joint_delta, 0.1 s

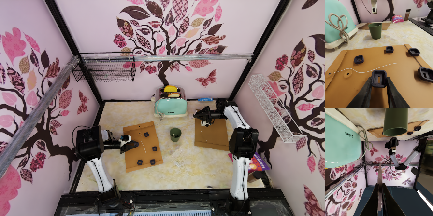R joints 1 137 124 -76 -80 92, 463 -129 212, -2 98 -17, -100 -1 2, 9. L joints 22 119 57 -45 70 113, 314 264 44, 26 -90 -35, -97 -24 -9, 30. Camera -85 39 907, 65 5 -76, 8 -100 0

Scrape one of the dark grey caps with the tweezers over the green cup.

R500500500500500500491 L505519493492483502490
